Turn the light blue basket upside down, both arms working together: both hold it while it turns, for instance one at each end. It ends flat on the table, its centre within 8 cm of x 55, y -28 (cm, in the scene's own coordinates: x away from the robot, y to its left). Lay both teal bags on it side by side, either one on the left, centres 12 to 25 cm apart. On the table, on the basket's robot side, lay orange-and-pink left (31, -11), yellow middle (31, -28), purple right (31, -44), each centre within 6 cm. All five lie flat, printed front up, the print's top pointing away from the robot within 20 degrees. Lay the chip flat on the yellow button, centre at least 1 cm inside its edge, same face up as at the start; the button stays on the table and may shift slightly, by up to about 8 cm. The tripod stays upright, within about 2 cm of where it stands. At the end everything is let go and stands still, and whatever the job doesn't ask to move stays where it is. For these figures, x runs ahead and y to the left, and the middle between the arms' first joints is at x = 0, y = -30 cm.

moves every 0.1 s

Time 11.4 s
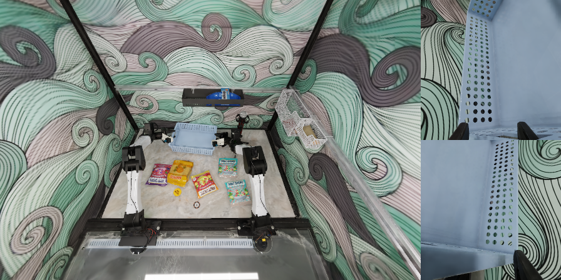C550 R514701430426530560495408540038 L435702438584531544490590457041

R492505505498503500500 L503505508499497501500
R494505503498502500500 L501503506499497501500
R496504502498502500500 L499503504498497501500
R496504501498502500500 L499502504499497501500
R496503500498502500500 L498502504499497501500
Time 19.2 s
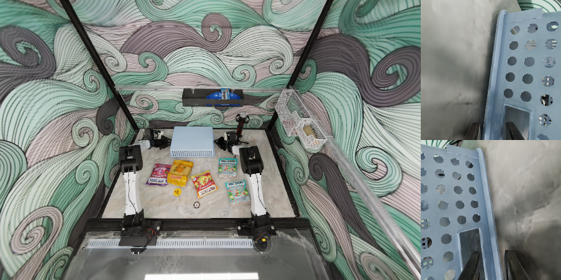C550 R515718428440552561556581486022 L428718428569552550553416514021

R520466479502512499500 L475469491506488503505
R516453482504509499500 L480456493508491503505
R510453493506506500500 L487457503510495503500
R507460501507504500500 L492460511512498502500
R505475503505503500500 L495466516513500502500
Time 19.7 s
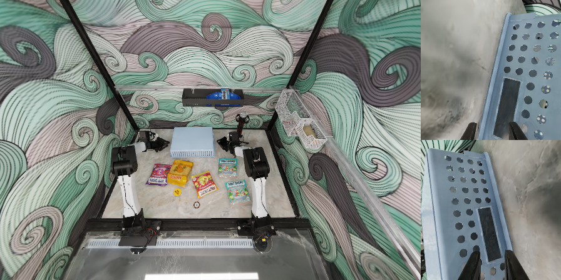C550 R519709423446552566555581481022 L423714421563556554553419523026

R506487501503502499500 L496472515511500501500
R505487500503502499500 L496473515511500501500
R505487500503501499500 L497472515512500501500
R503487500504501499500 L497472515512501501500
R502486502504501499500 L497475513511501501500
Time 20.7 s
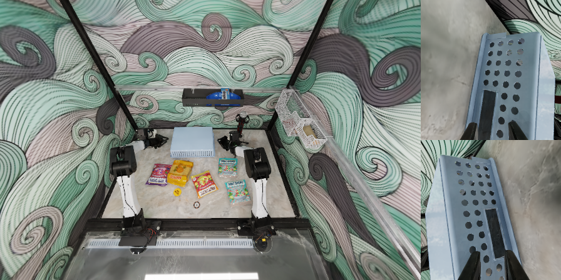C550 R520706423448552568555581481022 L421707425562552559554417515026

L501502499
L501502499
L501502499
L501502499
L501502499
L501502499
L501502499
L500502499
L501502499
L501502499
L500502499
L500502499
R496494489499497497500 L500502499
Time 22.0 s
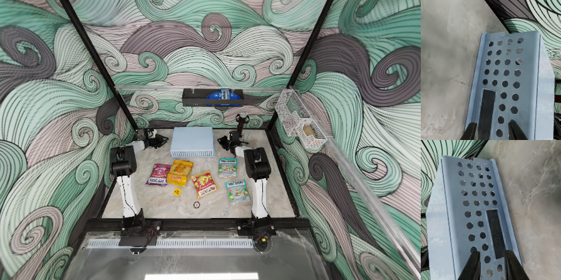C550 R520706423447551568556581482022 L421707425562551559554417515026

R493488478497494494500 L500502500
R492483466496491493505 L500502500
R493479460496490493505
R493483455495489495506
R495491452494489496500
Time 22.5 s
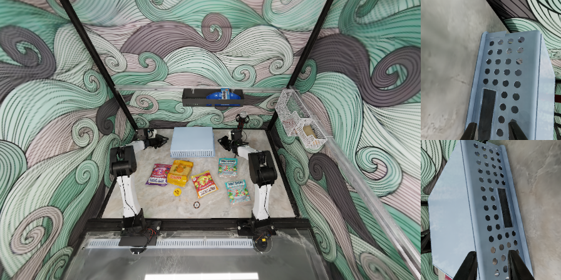C550 R521697413446555564562577486029 L422707425562552559554417515026

R501497451493489497505
R505499452493489498500
R511498455494490500500
R518497458495491501500
R523499460495492502505
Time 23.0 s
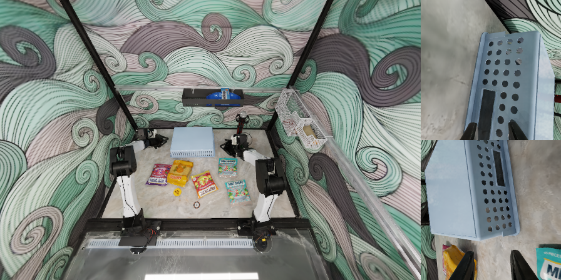C550 R526694397441559556565575489034 L421707425562552559554417515026

R523500461495492503505
R523503462495492503500
R523505463495491504500
R524507465495491505500
R524509466495491505500
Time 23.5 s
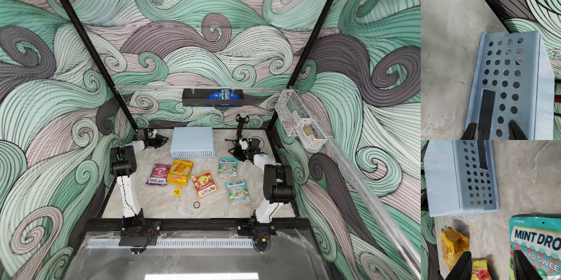C550 R539695387437558552563577491037 L421707425562552559554417515026

R523513466495491506500
R522515465495491506500
R510511472495492505500
R507512474495492505500
R504514476496492505500
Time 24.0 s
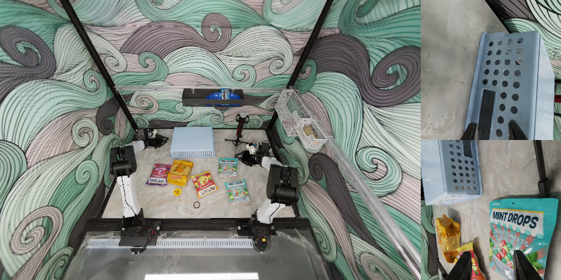C550 R549698380433557548562578493037 L421707425562552559554417515026

R506517476495493506500
R504517480494495505500
R499518481493495505500
R497518481493495506500
R498519481493496506500
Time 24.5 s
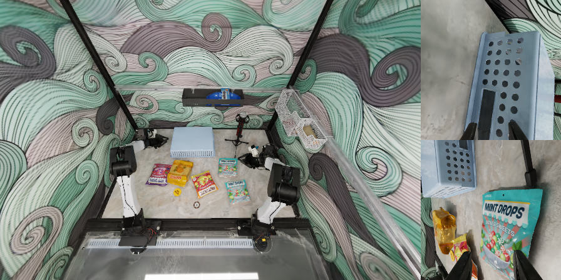C550 R553701376431556546561579496037 L421707425562552559554417515026

R499519482492497506500
R497517483493497506500
R496515484493497506500
R497515484493497506500
R497514485493497506500
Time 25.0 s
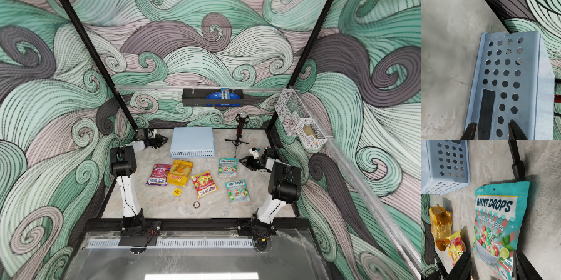C550 R555704374430556545561579496037 L421707425562552559554417515026

R495512486493497505500
R493510487493498505500
R492508488493498505500
R492508488493498506500
R492508489493498506500
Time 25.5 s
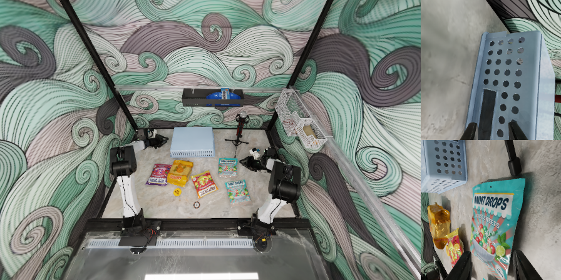C550 R556705373429556543561579496037 L421707425562552559554417515026

R492508489493498506500
R494507490494499505500
R495504493496499503500
R497501496
hold
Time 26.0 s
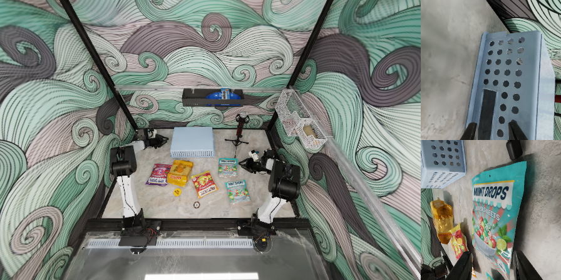C550 R554707370426555539557582492037 L421707425562552559554417515026

hold
hold
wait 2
R499509502
R498517502
R498519502
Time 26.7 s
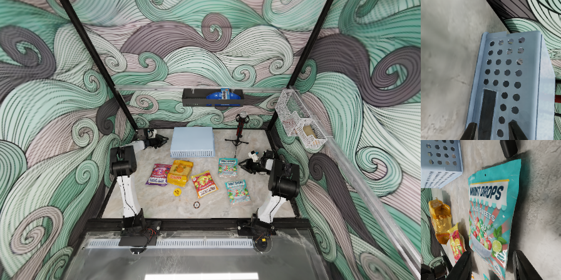C550 R554710370426555539557582491037 L421707425562552559554417515026

R497518502
R496513504
R496509504
R496508504
R496508504
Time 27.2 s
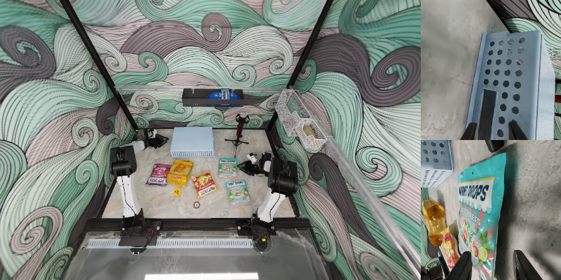C550 R553715370426555539557582492037 L421707425562552559554417515026

R496508503
R497509502
R498509503
R499508503
R499506502
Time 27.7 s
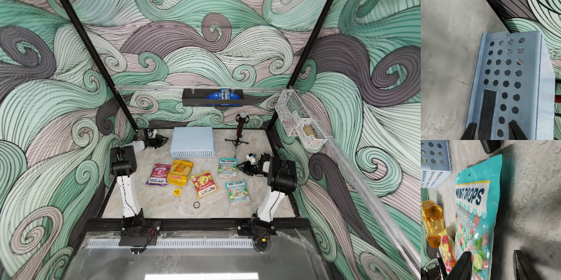C550 R552717371425553540556583493037 L421707425562552559554417515026

R499506500
R499506500
R499506499
R499506499
R500506499498501498500
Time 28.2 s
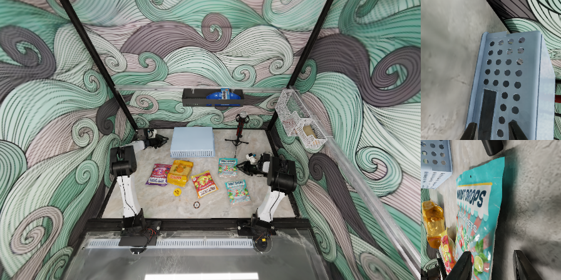C550 R552717371425553540556583494037 L421707425562552559554417515026

R501506499498501498500
R501506498498501498500
R501506498
R494505495
R488505493
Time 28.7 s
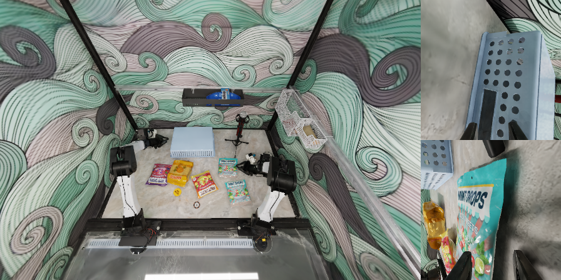C550 R551717372425552541555583495037 L421707425562552559554417515026

R481505494498500498500
R478505495496501498500
R481505497496502498500
R487506498495503498500
R494506498495503498463
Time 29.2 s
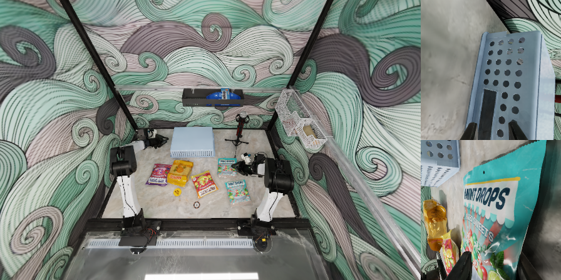C550 R543717371425552540556583496027 L421707425562552559554417515026

R498506496496503498463
R500502497498501499484
R501500499500500499486
R501500499500500498486
R501500499500500498486
R502492500501500500490
R503484500502500501490
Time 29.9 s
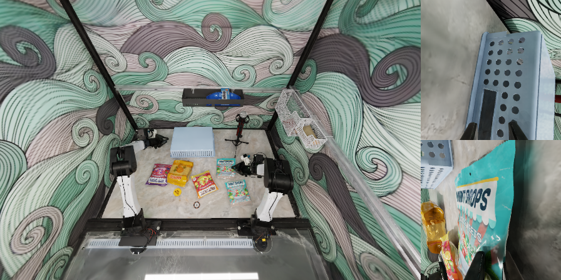C550 R542718371426554540555583492015 L421707425562552559554417515026

R505473502503500504490
R507462504505500506490
R507452507508499508490
R508443512511499510490
R504449513512498510490
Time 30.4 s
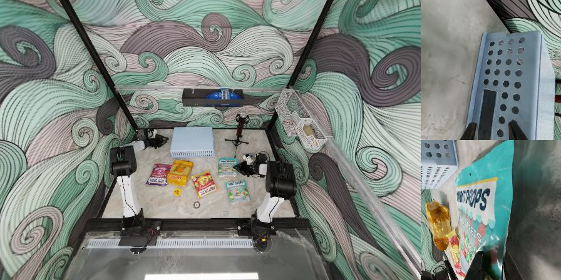C550 R545713369426554540555583488015 L421707425562552559554417515026

R501458512511497510490
R499467509509497509490
R499470509509497508490
R499470510510497507490
R500470511510497507490
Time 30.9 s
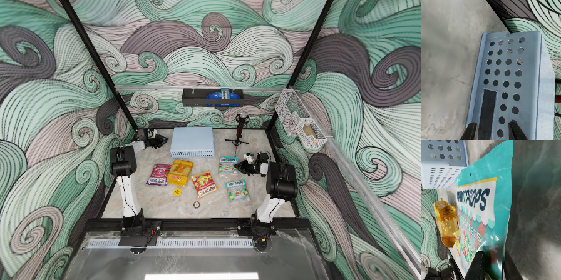C550 R545710369425552540552584489015 L421707425562552559554417515026

R499472510509497506490
R498478507507497505490
R496487502504498504490
R497496499501499503490
R499500499
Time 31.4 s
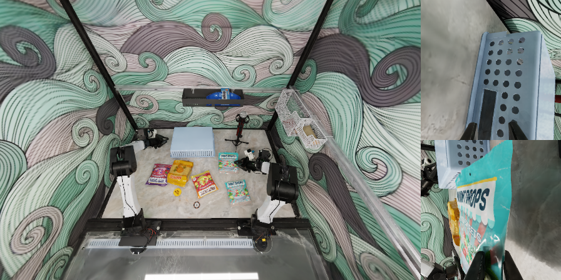C550 R545703372421545542548587497015 L421707425562552559554417515026

R500501499
R500502499
R500503499
R501503499
R500503498
